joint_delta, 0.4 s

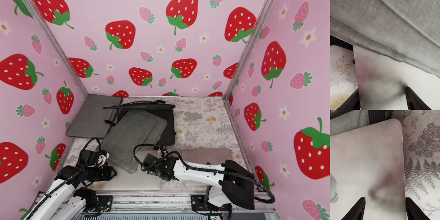R joints 68 83 50 -35 11 74, 152 -24 75, 33 28 -90, -9 -94 -33, 61. L joints -14 40 27 -59 15 -18, 127 228 61, 22 -33 -92, -2 -94 34, 62. Camera -92 -88 879, 63 1 -78, 0 -100 -2

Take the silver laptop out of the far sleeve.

R475447523420503470499 L502500502514494500499
